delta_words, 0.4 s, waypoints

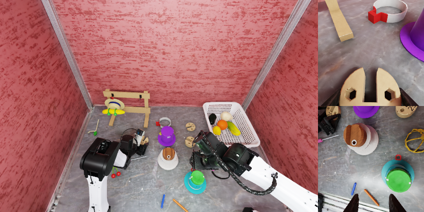R 170 667 309, -27 89 37, 96 25 9, 35. L -90 875 532, 42 50 75, 87 0 -49, 65. Camera 888, 1 72 69, 100 -2 0

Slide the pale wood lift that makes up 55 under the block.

R left 12 down 3 away 20 tipaway 10 ccw 12 tipleft 5 open 51 L left 6 up 35 near 35 cw 7 close 12
